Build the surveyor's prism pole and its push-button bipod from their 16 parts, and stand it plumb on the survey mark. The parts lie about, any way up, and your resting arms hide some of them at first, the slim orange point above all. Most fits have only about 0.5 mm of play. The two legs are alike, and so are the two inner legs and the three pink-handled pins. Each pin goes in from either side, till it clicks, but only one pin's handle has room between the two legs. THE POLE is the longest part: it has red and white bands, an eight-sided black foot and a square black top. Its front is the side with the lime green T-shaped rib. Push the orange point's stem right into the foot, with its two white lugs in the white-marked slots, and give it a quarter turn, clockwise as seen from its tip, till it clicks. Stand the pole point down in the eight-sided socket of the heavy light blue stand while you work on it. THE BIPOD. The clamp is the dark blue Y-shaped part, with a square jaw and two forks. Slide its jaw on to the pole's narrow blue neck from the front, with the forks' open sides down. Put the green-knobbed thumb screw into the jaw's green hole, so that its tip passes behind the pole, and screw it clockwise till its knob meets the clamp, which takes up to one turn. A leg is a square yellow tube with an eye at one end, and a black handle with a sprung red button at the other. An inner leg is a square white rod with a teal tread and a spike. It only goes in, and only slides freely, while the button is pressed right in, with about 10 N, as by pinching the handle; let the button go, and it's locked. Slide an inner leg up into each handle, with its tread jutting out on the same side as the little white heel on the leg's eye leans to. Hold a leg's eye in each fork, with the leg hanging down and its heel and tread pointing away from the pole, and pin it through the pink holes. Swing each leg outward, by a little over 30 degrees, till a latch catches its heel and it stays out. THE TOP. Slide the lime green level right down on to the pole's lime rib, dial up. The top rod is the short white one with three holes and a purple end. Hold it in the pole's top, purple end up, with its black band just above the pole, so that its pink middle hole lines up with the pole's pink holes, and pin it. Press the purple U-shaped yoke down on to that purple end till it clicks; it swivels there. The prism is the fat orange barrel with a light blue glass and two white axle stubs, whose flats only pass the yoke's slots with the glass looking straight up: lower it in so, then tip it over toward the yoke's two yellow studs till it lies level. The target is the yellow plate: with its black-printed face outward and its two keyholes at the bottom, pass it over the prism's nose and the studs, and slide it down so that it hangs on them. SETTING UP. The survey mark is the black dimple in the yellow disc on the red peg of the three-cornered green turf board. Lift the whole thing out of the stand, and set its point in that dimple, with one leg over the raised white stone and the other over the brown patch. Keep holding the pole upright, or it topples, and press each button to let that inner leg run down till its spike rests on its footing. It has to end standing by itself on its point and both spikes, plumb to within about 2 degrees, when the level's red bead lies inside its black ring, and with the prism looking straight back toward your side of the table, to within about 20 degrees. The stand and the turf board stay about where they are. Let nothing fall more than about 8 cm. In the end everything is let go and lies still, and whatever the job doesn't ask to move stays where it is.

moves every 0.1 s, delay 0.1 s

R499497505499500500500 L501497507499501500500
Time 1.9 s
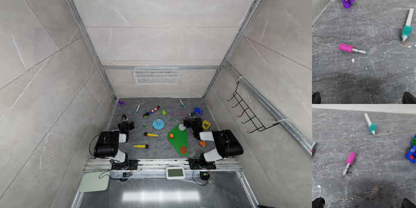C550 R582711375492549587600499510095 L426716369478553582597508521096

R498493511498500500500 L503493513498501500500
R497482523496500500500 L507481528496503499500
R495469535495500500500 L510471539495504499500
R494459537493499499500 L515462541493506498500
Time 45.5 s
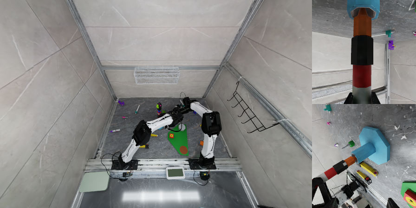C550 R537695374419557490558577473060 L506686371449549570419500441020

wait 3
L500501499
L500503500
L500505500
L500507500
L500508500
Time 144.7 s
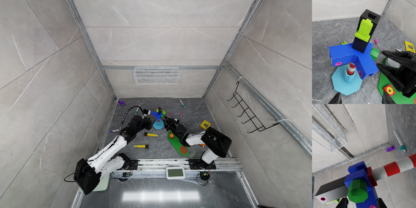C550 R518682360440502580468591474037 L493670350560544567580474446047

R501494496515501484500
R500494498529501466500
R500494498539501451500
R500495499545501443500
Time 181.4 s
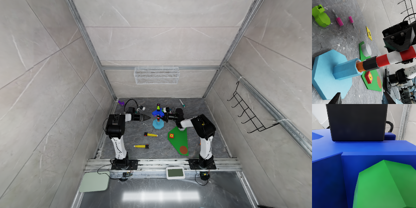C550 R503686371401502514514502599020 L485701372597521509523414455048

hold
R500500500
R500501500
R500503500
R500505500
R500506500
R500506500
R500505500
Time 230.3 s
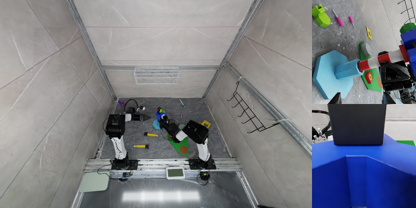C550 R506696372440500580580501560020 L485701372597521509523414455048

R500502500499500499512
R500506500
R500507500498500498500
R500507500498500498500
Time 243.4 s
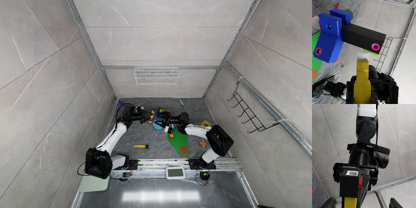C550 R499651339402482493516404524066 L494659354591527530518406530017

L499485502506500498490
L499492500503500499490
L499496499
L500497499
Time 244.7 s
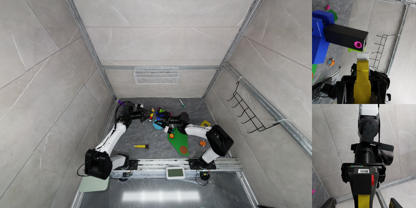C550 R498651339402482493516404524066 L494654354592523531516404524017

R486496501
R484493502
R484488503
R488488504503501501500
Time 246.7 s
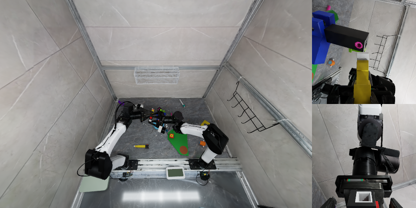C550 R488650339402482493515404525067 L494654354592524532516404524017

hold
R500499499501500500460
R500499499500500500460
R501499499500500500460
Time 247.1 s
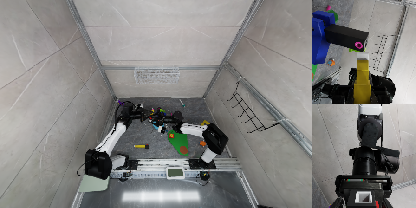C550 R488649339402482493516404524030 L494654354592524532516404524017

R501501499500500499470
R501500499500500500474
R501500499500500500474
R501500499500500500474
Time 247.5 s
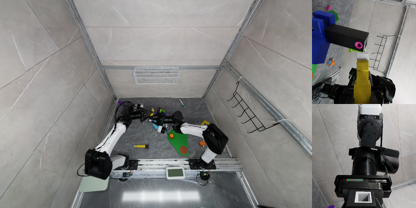C550 R488649339402482493516404524027 L494654355592524532516404524017

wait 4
L500500500501500500540
L500500500501500500540
L500500500501500500533
hold
hold
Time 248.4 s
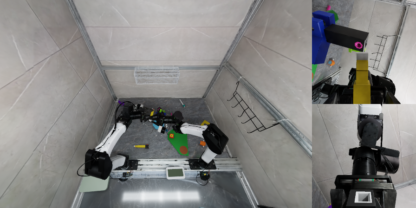C550 R488649339402482493515404524027 L494654355592524532516404524058

hold
hold
hold
L498501499
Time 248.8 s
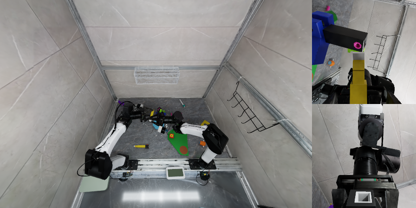C550 R488650339402483493515404524026 L494654355592523532516404523058

L496501499499500500500
L492500497
L488499495
L482498491
L478498488497501501500
L475504493498500504500
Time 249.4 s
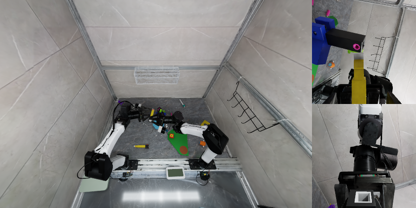C550 R488649339402482493515404524026 L489653355591523534516404522058

L474510498500500507500
L477519508502499512478
L479528515503498516478
L486528515501498514488
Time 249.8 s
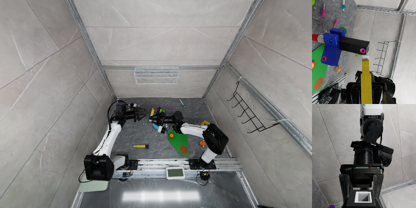C550 R488649339402482493515404524026 L480655357587529539524405518037

L484533519502497516500
L481533522503497519500
L483528521503497517500
L481530522502497519500
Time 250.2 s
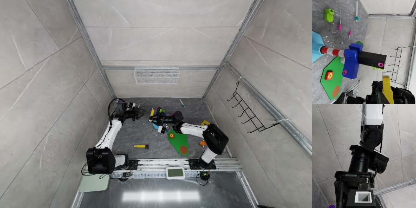C550 R488649339402482493515404524026 L476663363582539543536408515037

L480533523502498520500
L482528520501498517500
L480531521500499519500
L479533521500500522500
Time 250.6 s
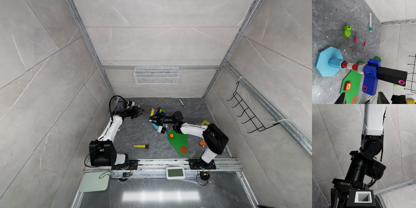C550 R488649339402482493515404524026 L471671370572551546552416512037

L482526518500500518500
L481530519499501520500
L479534520498502522500
L482527517498502518500
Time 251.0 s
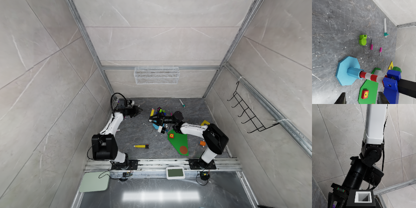C550 R488649339402482493515404524026 L466678377562562548567426508037

L481531516497503520500
L479533516496504522500
L476536523496506525500
L475541523495507526500
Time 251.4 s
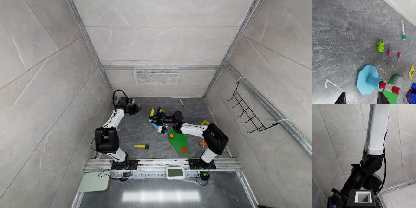C550 R488649339402482493515404524026 L462684384552571547579439506037

L475542520493509527500
L475541518493510527500
L475539518492511527500
L475540516491511526500
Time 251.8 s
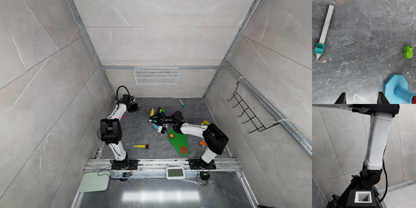C550 R488649339402482493515404524026 L454694394537582543591460500037

L476539514489512525500
L479537509488512523500
L484531503489510519500
L487527499489509516500
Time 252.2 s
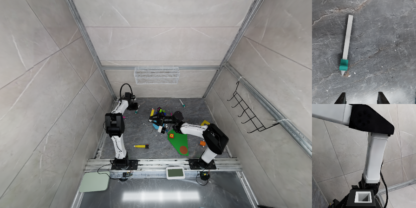C550 R488649339402482493516404524026 L447703402521590537598481491037

L491524497489508513500
L492522498489507512500
L494522495489506510500
L495522492489505509500
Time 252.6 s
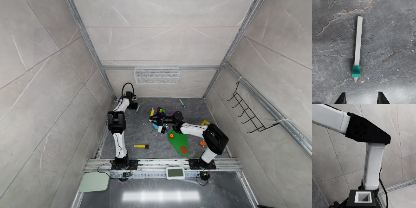C550 R488649339402482493516404524026 L444707406512594533598493484037

L497519490490504507500
L497519491491503506500
L497518493491503506500
L497519494491504506500
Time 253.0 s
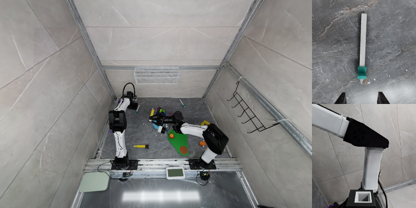C550 R488649339402482493516404524026 L442708407508595530598497481037

L498518493491503505500
L500516490491502504500
L501514488491501503500
L502513489492501502500
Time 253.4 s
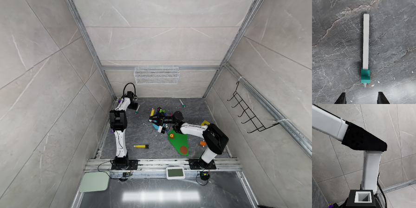C550 R488649339402482493516404524026 L442710408507595529598500479037

L502513489492501502500
L502514489492500502500
L501512490493500501500
L501508492495500501500
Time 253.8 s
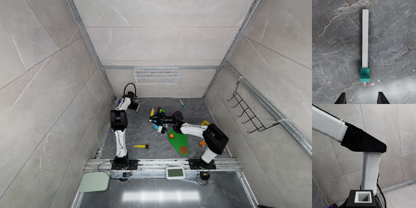C550 R488649339402482493516404524026 L442712406506597524598500478037

L500502496
L499499499
hold
hold
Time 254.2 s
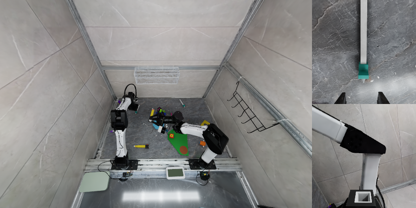C550 R488649339402482493516404524026 L442713405505597522598500478037

hold
L500507501
L501515503
L501524504
L502530504
L502530503
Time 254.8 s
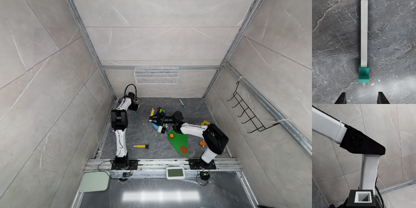C550 R488649339402482493516404524026 L442717405505597522598500478037

L502522503
L501517504
L500514504
L500515504
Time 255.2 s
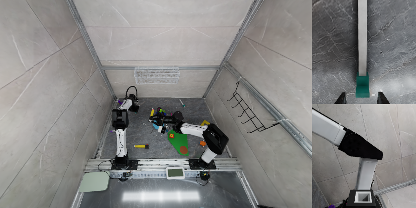C550 R488649339402482493516404524026 L443721406505597522597500478037

L501517502
L500517501
L501517500
L501514500
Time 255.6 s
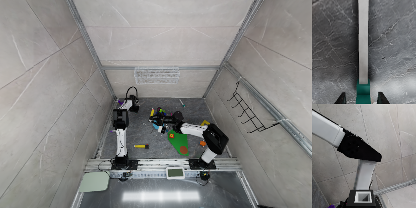C550 R488649339402482493516404524026 L443724407505597522597500478037

L501511500
L500509499
L500508499
L500508499
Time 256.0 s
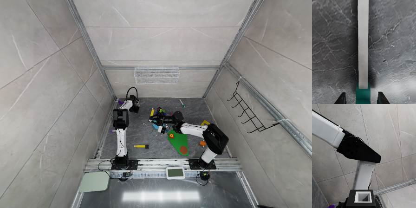C550 R488649339402482493516404524026 L443725407505597522597500478037

L500507499
L500506499
L500504499
L500502500
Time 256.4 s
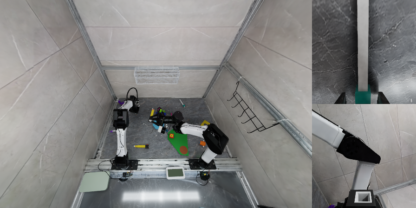C550 R488649339402482493516404524026 L443727407505597522597500478037

hold
hold
hold
hold
L500500500500500500464
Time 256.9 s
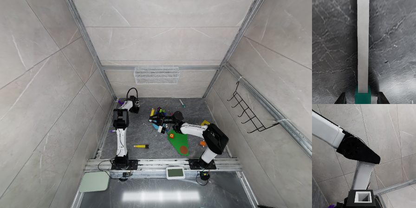C550 R488649339402482493516404524026 L443727407505597522598500478037

L500500500500500500464
L500500500500500500485
L500500500500500500486
L500500500500500500486
R504496504502499502490 L500495500
R508492509504499504490 L499490500
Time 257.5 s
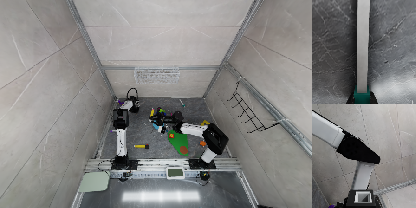C550 R488649339402482493516404524026 L443727407505597522598500478016

R517482518510498507490 L500478499
R526476528514498510490 L501466498
R531471534519498510490 L506456490502500496490
R532469533522497509490 L511449483504499493490
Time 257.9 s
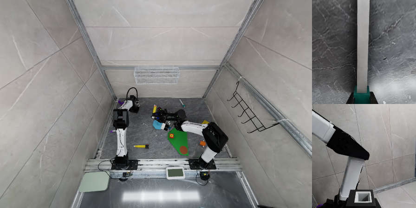C550 R495643347404475491524404513026 L443725406505598521598500478016

R527475521521498506490 L516447472506499489490
R522484511519500503490 L522445468508499486490
R517493504515502501490 L524450471509500485490
R513499500513506500490 L526454475510500484490
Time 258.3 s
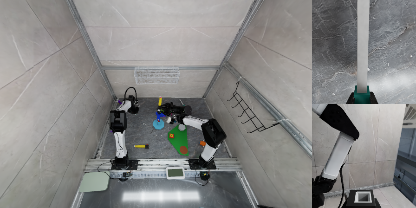C550 R504635352405471486530405495026 L446716396512597521598492480016

R513500498513510500490 L527458475510500483490
R514501494513512500490 L527459473510500483490
R513502496512513500490 L528456473510501482490
R512505500511515500490 L528455474510501482490
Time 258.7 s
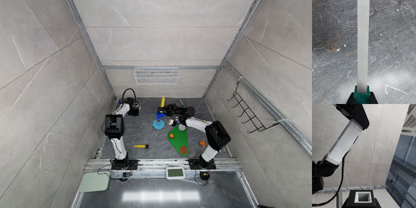C550 R509634347405473487530407478026 L453708384526593525596478481016

R511508505509516499490 L528456473509501482490
R508508508506515499490 L528458471508502482490
R506506510505513499490 L529459470507503481490
R505507511503511499490 L529459469507503481490
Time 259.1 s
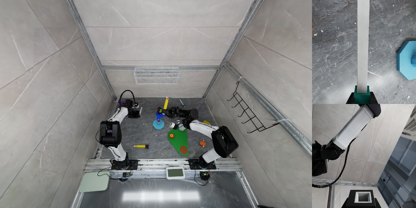C550 R512635344404473494527410466026 L460700374539588528592465480016

R503508512501509498490 L529460468506503481490
R502507512499507499490 L529460467506504481490
R501505511498506499490 L528460467505504481490
R500505511498505499490 L528461465504505481490
